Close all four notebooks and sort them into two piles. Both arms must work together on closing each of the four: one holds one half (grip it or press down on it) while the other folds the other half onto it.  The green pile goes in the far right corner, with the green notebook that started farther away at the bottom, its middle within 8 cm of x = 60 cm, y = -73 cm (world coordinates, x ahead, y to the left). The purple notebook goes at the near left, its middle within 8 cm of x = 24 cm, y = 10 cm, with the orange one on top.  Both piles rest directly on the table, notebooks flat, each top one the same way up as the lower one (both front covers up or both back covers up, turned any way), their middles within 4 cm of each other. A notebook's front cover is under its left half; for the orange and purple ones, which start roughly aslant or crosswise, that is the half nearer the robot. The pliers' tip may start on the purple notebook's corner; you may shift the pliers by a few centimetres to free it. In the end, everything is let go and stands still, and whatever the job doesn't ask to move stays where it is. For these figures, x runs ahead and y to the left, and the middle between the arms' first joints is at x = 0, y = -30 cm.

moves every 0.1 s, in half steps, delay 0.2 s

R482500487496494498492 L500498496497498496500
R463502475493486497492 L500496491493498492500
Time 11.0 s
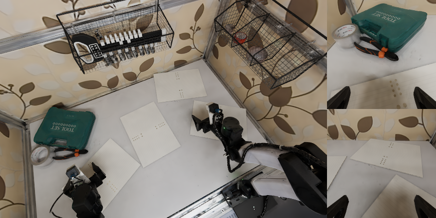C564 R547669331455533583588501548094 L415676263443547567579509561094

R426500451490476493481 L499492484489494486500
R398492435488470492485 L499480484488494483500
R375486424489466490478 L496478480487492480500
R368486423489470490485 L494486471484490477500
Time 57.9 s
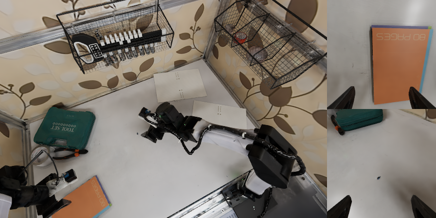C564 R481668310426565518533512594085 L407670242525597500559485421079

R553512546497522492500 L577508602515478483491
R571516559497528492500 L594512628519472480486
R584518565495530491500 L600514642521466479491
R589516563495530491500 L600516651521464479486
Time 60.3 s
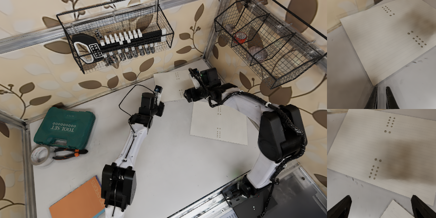C564 R540674363468580550590509543085 L498684353531563571592497462012

R570552543487528494500 L492526536517484497500
R560552531487528496500 L491536527514488498500
R554550526487526496500 L492544521512490497500
R543542516488522497500 L493552519511490496500
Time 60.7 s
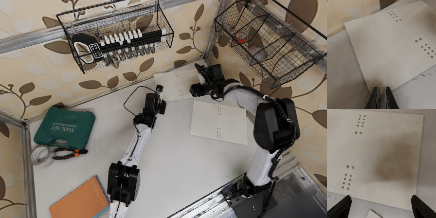C564 R550679371477583551595508530085 L499686357527559576595498468012

R537534511491520496500 L495562515508490497500
R528526502493514497500 L492560512507492499500
R522520500493510497500 L493552510505492498500
R521520499495506497500 L492550507503492499500
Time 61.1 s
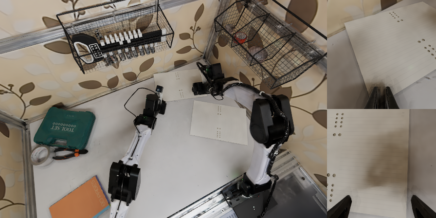C564 R554683374483585550598508520085 L499688359527556579595499469012

R519520498495506497500 L492550507503492499500
R519520498495504497500 L493550505503492499500
R519520498495504497500 L493550505503492499500
R515518496495504497500 L492550503500492500500
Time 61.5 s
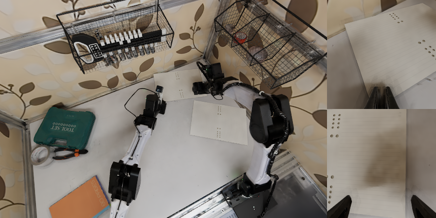C564 R555683375483585550598508519085 L499688359527555579595499469012

R511512496 L493550497495494502500
R504504497 L494548490492496503500
L493548488488498503500
L494548486488498503500
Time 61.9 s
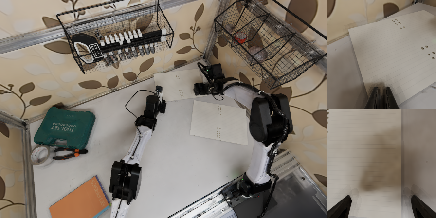C564 R557686374485586548598507517085 L499688362526550583596499471012

L494548486488498503500
L494548486488500503500
L494546486485500504500
L494548484485500504500
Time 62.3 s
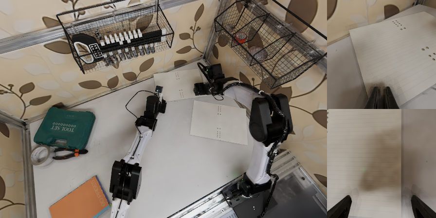C564 R557686374485586548598507517085 L499688362525548584596499472012

L494546484485500504500
R497500505 L494546484485500504500
R495500511 L494546484485500504500
R495500511 L494546484485500504500
R496504509 L496546485485500504500
R496508503 L494544484485500504500
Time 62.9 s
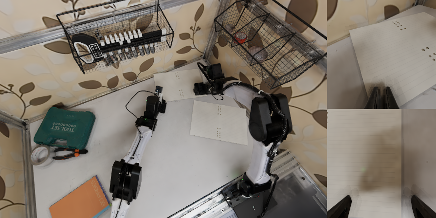C564 R557686375485587548598507517085 L499688362525548584596499472012

R496510503 L496544485485500504500
R496514503 L496544485486500502500
R496516503 L495542487488500503500
R496516505 L495544487486500502500
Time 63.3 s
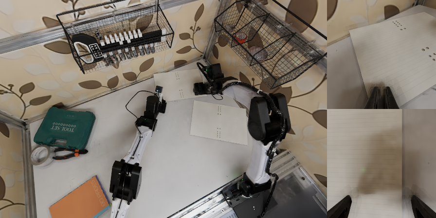C564 R557687375486587547598507517085 L499688362525548584596499472012

R496516505 L496544485485500504500
R496518503 L496544485485500504500
R496520503 L496542485485500504500
R497522501 L494542484485500504500
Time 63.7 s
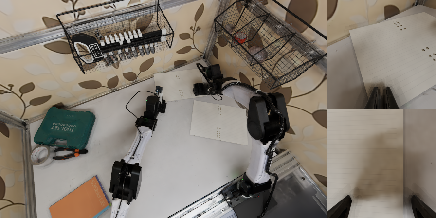C564 R557688375486587547598507517085 L499688362525548584596499472012

R498526499 L496542485487500505500
R497530496 L494542484487500505500
R500500500 L494544486485500504500
R500500500500500500500 L494544486485500504500
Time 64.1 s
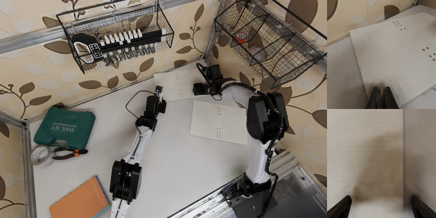C564 R556689377485586549598507517085 L499688362525548584596499472012

L496544485485500504500
L496542485488500503500
L496544485485500504500
R492506494498500504500 L494544484485500504500
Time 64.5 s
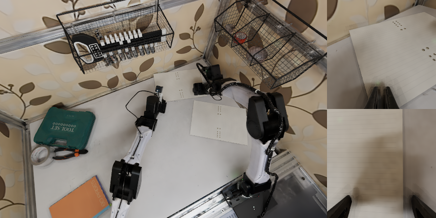C564 R556689377485586549598507517085 L499688362525548584596499472012

R484510488496498505500 L494544484485500504500
R473508487496498509500 L494542484485500504500
R465506485495498511500 L496544485485500504500
R459506484495498515500 L496544485485500504500
R449504482494498517500 L494542484485500504500
R442504481494496517500 L494542484485500504500
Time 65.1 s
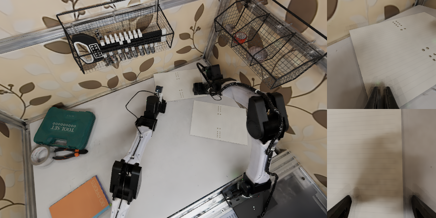C564 R556689377485585550599508515085 L499688362525548584596499472012

R443504479492494516500 L494544484485500504500
R453502482494494513500 L494544484485500504500
R460500483494492513500 L496544485486500502500
R460490483494492513500 L496542485486500502500
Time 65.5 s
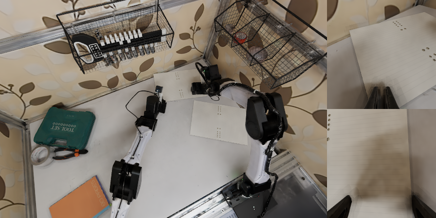C564 R553688377483585550598512513085 L499688362525548584596499472012

R460480481493490514500 L496544485486500502500
R460460481492490521500 L496544485485500504500
R460442483492490525500 L497544483485502504500
R456420485494490530500 L499544484486502502500
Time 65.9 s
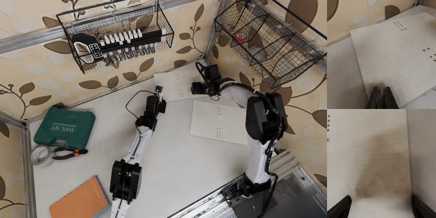C564 R553688376483585549598513512085 L499688362525548584596499472012

R452398488497490534500 L499544484486502502500
R443378490500490536500 L499544484486502502500
R435364488504490538500 L499544484486502502500
R426362487504488538487 L500544482486502502500
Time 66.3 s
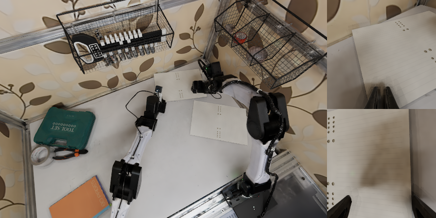C564 R553684375478587544598520510085 L498688362524548585596500473012

R421370484504488538487 L500544482486504502500
R415390479502486532474 L502542483486504502500
R411410473500486522481 L502542483486504502500
R410430470501484507470 L502542481486504502500
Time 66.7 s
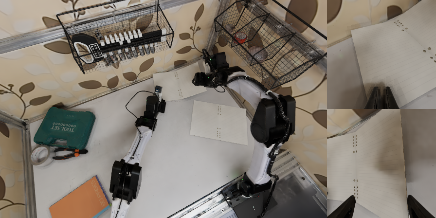C564 R550670377470584546595529508069 L498688363523548585597500474012

R424442472504488495479 L502542481486504502500
R449456482505492489489 L502542481486504502500
R475472488503498488500 L502542481484504501500
R486478493505500485480 L502542481483504503500
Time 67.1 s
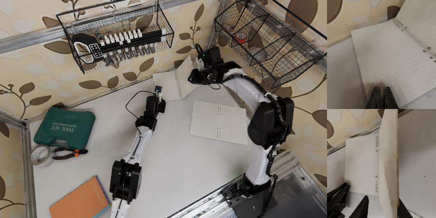C564 R537661373465583544594532515035 L498688363523547585597500474012

R486484498504500482480 L502542481483504503500
R479488497505500480489 L502542481483504503500
R476490495505498480500 L502542481483504503500
R481498493504498478485 L502542481484504501500
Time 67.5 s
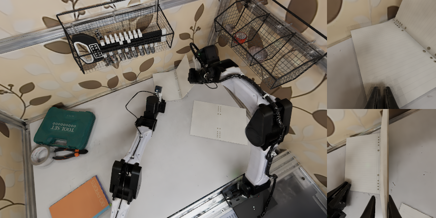C564 R536659373471584545596525515016 L498688363523547585597500474012

R487500496504498473485 L502542481484504501500
R492500498503498479500 L502542481484504501500
R501502498503498484500 L502542481483504503500
R504502500503498490500 L502544481483504503500
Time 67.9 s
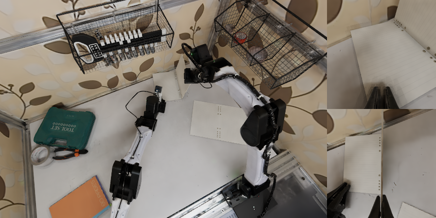C564 R532658372479586547598515515002 L498688363523547585597500474012

R506502501502498492500 L502542481483504503500
R506502501502498492499 L502542481483504503500
R506502501502498492499 L502542483483504503500
R506502501502498492499 L502542481484504501500
R506502501502498492499 L502542481486504502500
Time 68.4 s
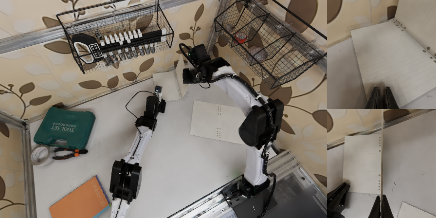C564 R532658372479586547598515515002 L498688363523547585597500474012

R506502501502498492499 L502542481486504502500
R506504501501498494499 L502542481486504502500
R509504500501498494499 L501544480483504503500
R507504499 L501544480483504503500
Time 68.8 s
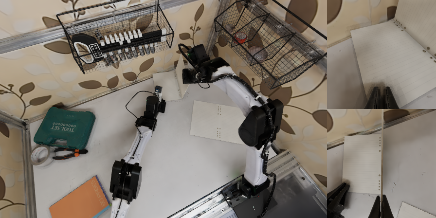C564 R531658372481586548598513516002 L498688363523547585597500474012

R505504498 L501542480483504503500
R505504498 L501544480483504503500
R505504498 L501544480483504503500
R505504498 L501544480483504503500
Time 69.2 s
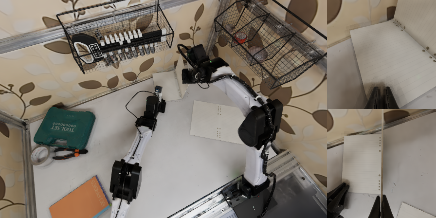C564 R531658372481586548598512517002 L498688363523547585596500474012

R504504497 L501544480483504503500
R504506497 L501544480483502503500
R504504497 L501544480483502503500
R504504497 L498544481483502503500
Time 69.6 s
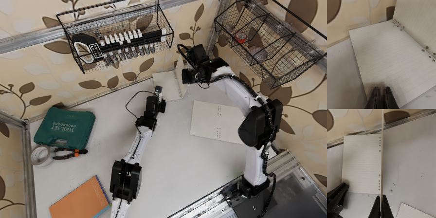C564 R531658372481585548598512518002 L498688363524547585596500473012

R504504497 L498544481483502503500
R504504497 L498544481483502503500
R504504497 L498544481483502503500
R504504497 L498544481483502503500
R504504497 L498544481483502503500
R503504499 L500500491483502503500
L500458500483502503500
R501498494 L498436499485502504500
R500494487499498502499 L496416494490502502500
R498488477497496501499 L495398491
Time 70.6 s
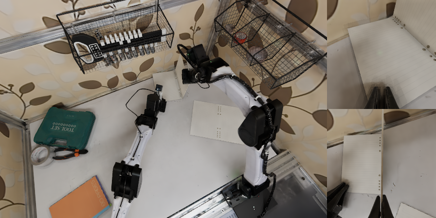C564 R531658372481586548598511518002 L498688363523552582596500473012

R497482465499492502499 L496376494505504498500
R496482467499494502499 L497378496508504497500
R494484471498496504499 L498378504512502497500
R487484480497498507499 L499378511518502495500
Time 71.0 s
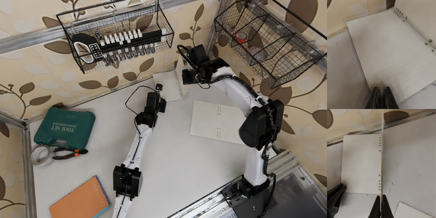C564 R533657371483586549598508520002 L498688360523561576596498472012

R485484484497498510499 L499376515522502495500
R485482484497498510499 L499376515522502495500
R485482484497498510499 L498376517522500495500
R487484485497498510499 L498378517522500495500
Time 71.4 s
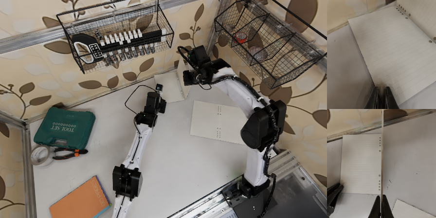C564 R533658370484586548598507520002 L498688359523562575596498472012

R484484488499498511499 L500380522525500494500
R482486491499498511499 L501384525527500495500
R482486496499500511499 L502404523525502494500
R483488498502500510499 L503438517518502495500
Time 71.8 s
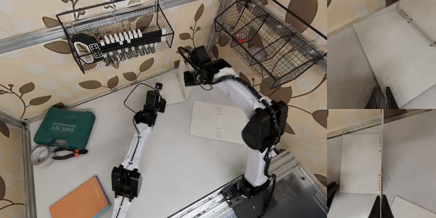C564 R534657369485587547598506520002 L497683359522562575596498473012

R482488500502500510499 L504476511510502498500
R484488501503498508499 L504510502
R487490505504498506499 L503522499
R490490506505498504499 L504522497
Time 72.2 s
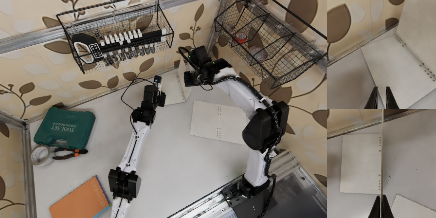C564 R534657368484587546598508519002 L497670362524553581596499473012

R494490508 L504522497
R496490509 L501522498
R497490510 L501522498
R499492511 L501522498
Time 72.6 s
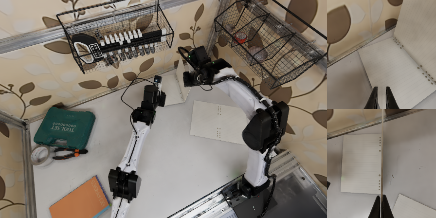C564 R532657367481587545597510520002 L497670362524553581596499472012

R501492512 L501522498
R501492512 L501522498
R501492512 L501520498
R502492510 L501520498
R501494507 L501520498
R502494505 L501520498
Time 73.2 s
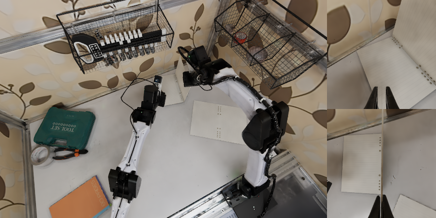C564 R532657367481587546597511521002 L498670362524553581596499472012

R503496504 L501518498
L501516498
L501510498
hold
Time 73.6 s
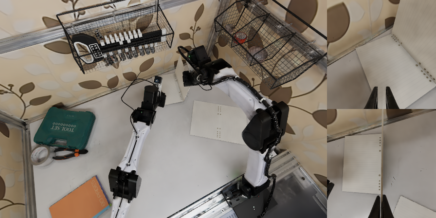C564 R531656368480586546597511521002 L498672361524553581596499472012

hold
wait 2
R501496494 L495498496
R499492488500498500499 L491498491
R497492474500492500499 L485494486
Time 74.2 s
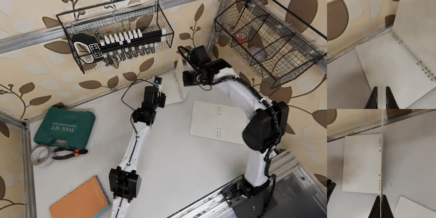C564 R531656368480586546597511521002 L497673361524554581596499472012

R494492462498486499499 L479464483503498499500
R491498445498476499499 L477386502522498495500
R487498436496466498499 L470372503522498495500
R484504432498460499499 L461382494520498496500
